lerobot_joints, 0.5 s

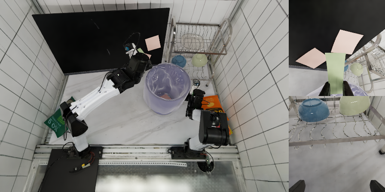R joints -7 88 25 38 1 2, 388 -356 85, 90 -13 -43, -15 -99 -1, 93. L joints -51 106 112 -30 -34 -53, 408 -43 367, 92 -23 -33, 1 -81 58, 17. Camera -139 -42 955, 48 0 -88, 0 -100 0
{"right_j1.pos": -6.8, "right_j2.pos": 87.7, "right_j3.pos": 24.5, "right_j4.pos": 37.8, "right_j5.pos": 1.5, "right_j6.pos": 2.2, "right_grip.pos": 100, "left_j1.pos": -51.1, "left_j2.pos": 105.9, "left_j3.pos": 111.7, "left_j4.pos": -29.6, "left_j5.pos": -34.4, "left_j6.pos": -52.5, "left_grip.pos": 19}

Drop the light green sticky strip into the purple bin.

{"right_j1.pos": -6.8, "right_j2.pos": 87.7, "right_j3.pos": 24.5, "right_j4.pos": 37.8, "right_j5.pos": 1.5, "right_j6.pos": 2.2, "right_grip.pos": 100, "left_j1.pos": -64.4, "left_j2.pos": 123.4, "left_j3.pos": 137.7, "left_j4.pos": -55.9, "left_j5.pos": -32.1, "left_j6.pos": -46.9, "left_grip.pos": 13}
